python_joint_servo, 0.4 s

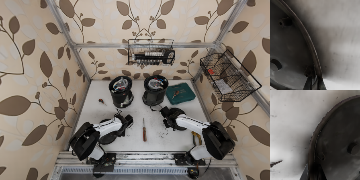R joints 32 88 44 -37 22 12, 256 -216 26, 32 -23 -92, 27 -91 32, 9. L joints -43 87 43 -59 -14 -42, 162 216 22, 2 31 -95, -3 -95 -31, 8. Camera -97 55 909, 61 2 -79, 1 -100 -2
right.servo_j([0.557, 1.532, 0.765, -0.651, 0.382, 0.202])
right.gripper.move(0.009)
left.servo_j([-0.746, 1.512, 0.757, -1.033, -0.247, -0.725])
left.gripper.move(0.008)

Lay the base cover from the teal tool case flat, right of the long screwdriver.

right.servo_j([0.557, 1.578, 0.766, -0.664, 0.396, 0.225])
right.gripper.move(0.000)
left.servo_j([-0.748, 1.549, 0.753, -1.044, -0.269, -0.744])
left.gripper.move(0.000)
